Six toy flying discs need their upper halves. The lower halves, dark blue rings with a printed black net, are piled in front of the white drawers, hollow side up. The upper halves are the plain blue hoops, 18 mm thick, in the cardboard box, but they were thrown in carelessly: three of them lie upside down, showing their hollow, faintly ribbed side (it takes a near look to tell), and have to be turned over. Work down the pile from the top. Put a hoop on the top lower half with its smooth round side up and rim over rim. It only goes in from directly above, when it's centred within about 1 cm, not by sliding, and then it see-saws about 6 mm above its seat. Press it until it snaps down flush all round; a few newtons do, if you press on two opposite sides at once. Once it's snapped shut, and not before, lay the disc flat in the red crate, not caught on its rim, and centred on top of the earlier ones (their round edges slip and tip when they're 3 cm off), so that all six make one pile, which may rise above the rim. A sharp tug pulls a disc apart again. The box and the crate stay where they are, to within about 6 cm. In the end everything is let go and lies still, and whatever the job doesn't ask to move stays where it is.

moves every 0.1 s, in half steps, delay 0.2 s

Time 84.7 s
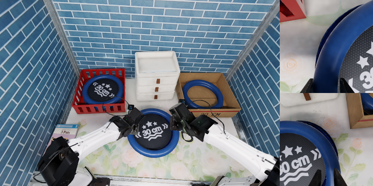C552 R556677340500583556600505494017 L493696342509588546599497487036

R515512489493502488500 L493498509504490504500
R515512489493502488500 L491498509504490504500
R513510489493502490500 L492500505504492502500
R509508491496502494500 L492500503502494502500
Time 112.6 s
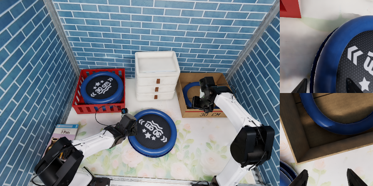C552 R602684371512593534596497473057 L493708345526576560596472494055

R630494620534500494500 L509512507521498485500
R624492616534498496500 L506516504511498489500
R620490616534498496500 L502516498506500494500
R601500602530496496500 L497518492500500498460
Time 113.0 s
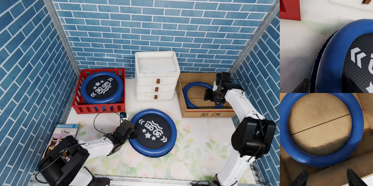C552 R623685385519588543594496466057 L494711346529568567594467492055

R588510588524494498500 L495520486498500500460
R560520566516492499500 L491522483494502504463
R544524553512492501500 L489522483492502505464
R522518537510490501500 L489520481492502505464
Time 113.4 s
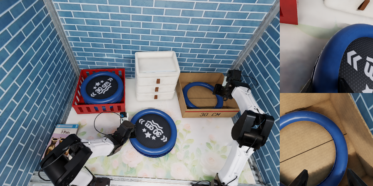C552 R641688398524583551592498461057 L495710348531564570593464492036

R512510529508490503500 L489520481492502505464
R504498524508490501500 L487516479492502507490
R501494520508490501500 L484514477490502507490
R499494516508490501500 L484502477490502507490
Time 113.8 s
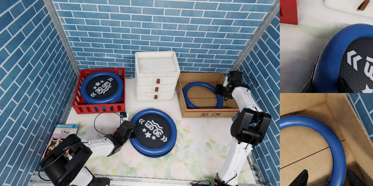C552 R645692402524582552592498461057 L495710348531564570593464492036

R499494516506492502500 L484492477489502509490
R499496514506492504500 L489480481490502507490
R499496514506492504500 L493470486494502504490
R499498512506492502500 L497468492498502500490
